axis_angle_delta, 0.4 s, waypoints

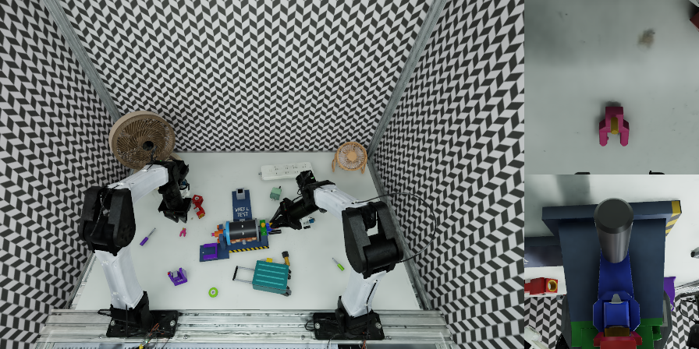R 296 -90 103, -11 75 -65, -99 -13 2, 11. L 329 256 67, -17 1 -99, -6 -100 0, 28. Camera -114 -60 871, 64 1 -77, 1 -100 -1

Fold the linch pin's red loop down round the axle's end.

right position: 0.1 -1.2 0.7; rotation: -1.00 0.07 -0.01 0.5; gripper: 2.5
left gripper: 2.8
